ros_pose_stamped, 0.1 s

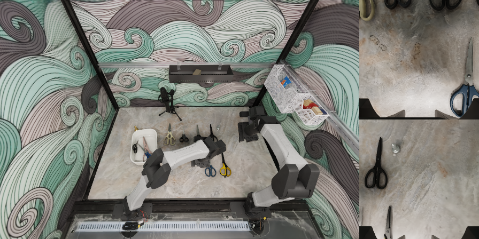R 317 -312 156, 40 0 -92, 1 -100 0, 41. L 203 -39 77, 31 17 -94, 1 -98 -17, 48. Camera -124 62 878, 65 -1 -76, -1 -100 0
right_pose: {position: {x: 0.3169, y: -0.3122, z: 0.1555}, orientation: {x: -0.979, y: -0.004, z: -0.203, w: 0.001}}
right_gripper: {position: 0.0408}
left_pose: {position: {x: 0.2029, y: -0.0390, z: 0.0765}, orientation: {x: -0.984, y: 0.010, z: -0.157, w: 0.086}}
left_gripper: {position: 0.0476}

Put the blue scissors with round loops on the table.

right_pose: {position: {x: 0.3170, y: -0.3122, z: 0.1557}, orientation: {x: -0.979, y: -0.004, z: -0.204, w: 0.001}}
right_gripper: {position: 0.0402}
left_pose: {position: {x: 0.2141, y: -0.0079, z: 0.1052}, orientation: {x: -0.985, y: 0.012, z: -0.166, w: 0.051}}
left_gripper: {position: 0.0473}
